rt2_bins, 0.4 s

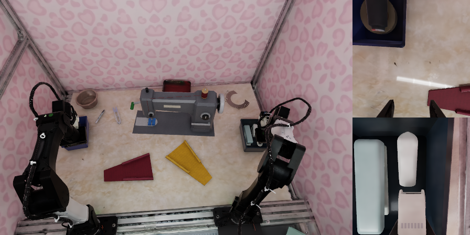R 331 -488 60, 27 -3 -96, -8 -100 1, 23. L 319 352 165, 18 3 -98, 18 -98 0, 40. Camera -137 -36 998, 55 -4 -83, -7 -100 0

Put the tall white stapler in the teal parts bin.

0 128 128 121 128 128 128 255 128 128 128 128 128 128 145
